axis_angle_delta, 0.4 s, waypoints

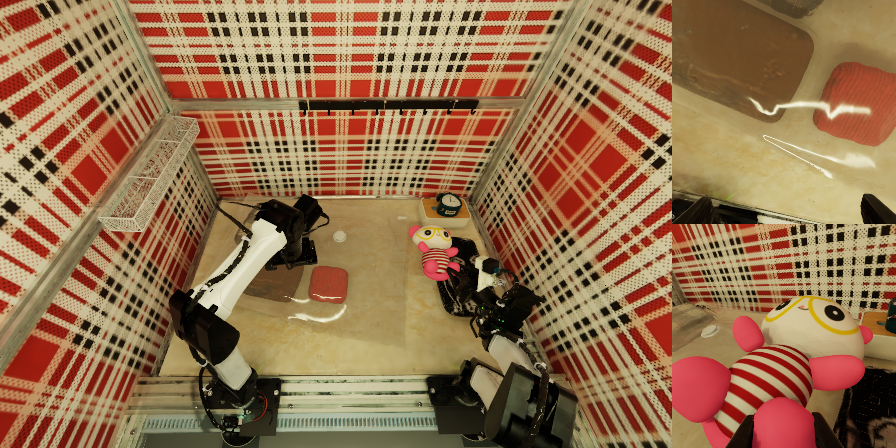R 289 -306 178, 88 46 -10, 45 -88 -13, 30. L 282 174 232, 17 11 -98, 20 -98 -7, 86. Camera -119 54 892, 63 -1 -77, -1 -100 0

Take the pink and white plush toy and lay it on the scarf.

right position: -0.3 -7.4 -1.8; rotation: 0.15 0.40 -0.90 3.3; gripper: 0.0
left position: 0.0 0.0 0.0
